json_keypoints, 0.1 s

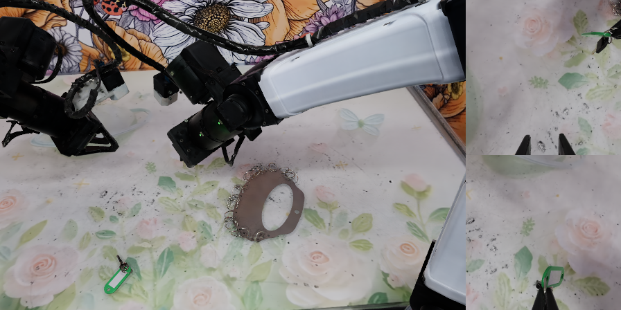R 305 26 101, 47 45 -76, 69 -73 0, 2. L 310 164 116, 32 -46 -83, -82 -57 0, 23. Camera -137 -39 512, 71 -3 -71, -6 -100 -2
{"right": {"points": [247.9, -27.6, 192.2, 297.2, 34.2, 101.3, 312.1, 18.5, 101.2]}, "left": {"points": [271.9, 219.0, 215.9, 292.3, 151.4, 116.5, 327.7, 176.1, 116.3]}}

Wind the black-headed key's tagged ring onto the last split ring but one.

{"right": {"points": [248.4, -28.0, 193.5, 298.6, 33.4, 102.9, 312.4, 18.8, 102.8]}, "left": {"points": [271.9, 219.0, 215.9, 292.7, 151.6, 116.5, 327.3, 175.9, 116.3]}}
